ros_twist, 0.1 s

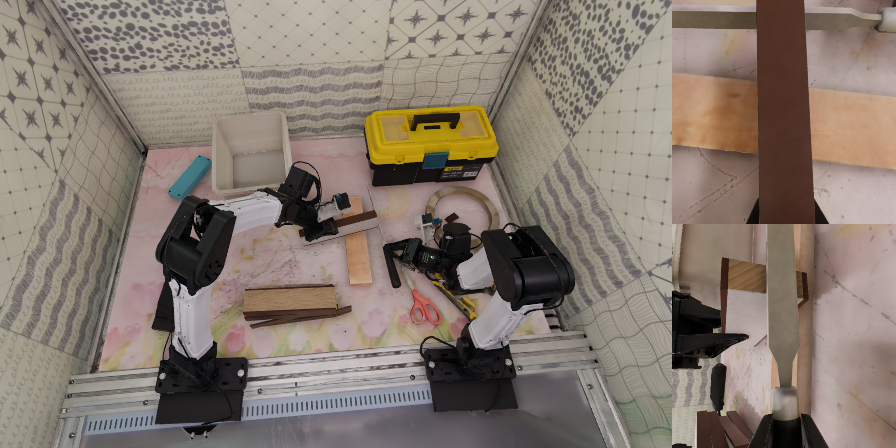R 287 -153 55, 48 79 -38, 6 -46 -89, 18. L 358 -4 54, 12 -63 -76, -98 -18 -1, 22. Camera -158 9 920, 52 -2 -85, -4 -100 0

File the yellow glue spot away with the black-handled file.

right_twist: {linear: {x: 0.090, y: 0.026, z: -0.015}, angular: {x: 0.08, y: 0.07, z: -0.03}}
right_gripper: {position: 0.000}
left_twist: {linear: {x: 0.000, y: 0.000, z: 0.000}, angular: {x: 0.00, y: 0.00, z: 0.00}}
left_gripper: {position: 0.000}
